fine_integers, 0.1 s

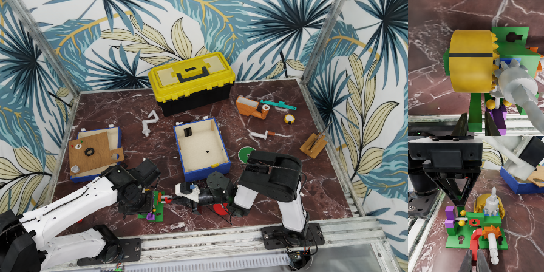R 136 87 67, 3 97 -23, 100 -3 0, 7. L 114 196 70, 0 1 -100, -3 -100 -1, 21. Camera -139 -7 882, 55 -3 -84, -8 -100 -1
13613,8667,6681,-14046,-13587,-11096,725,11399,19624,6977,-31318,405,21,2108

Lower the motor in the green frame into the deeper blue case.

13617,8666,6681,-14071,-13582,-11109,0,11296,19732,6185,-31292,546,33,2006
